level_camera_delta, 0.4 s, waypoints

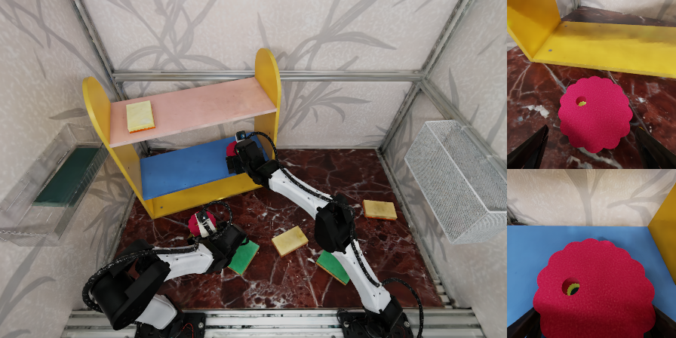R -47 716 659, -29 52 80, 94 -1 35, 93. L -174 819 400, -44 51 74, 86 3 50, 93. Camera 879, 0 77 64, 100 0 0

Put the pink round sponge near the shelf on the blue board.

R501501500499500500501 L501523516502501497501
